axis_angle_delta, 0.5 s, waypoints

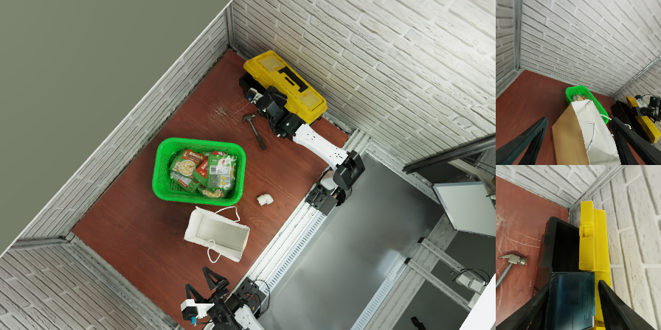R 408 -408 241, 58 -55 -59, -6 -76 65, 61. L 185 258 393, 95 -23 -21, -11 -87 47, 88. Camera 171 26 1443, 11 -14 -98, -78 -62 0

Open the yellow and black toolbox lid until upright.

right position: -1.0 -4.7 5.8; rotation: 0.83 -0.53 -0.18 17.4; gripper: 5.7
left position: 0.0 0.0 0.0
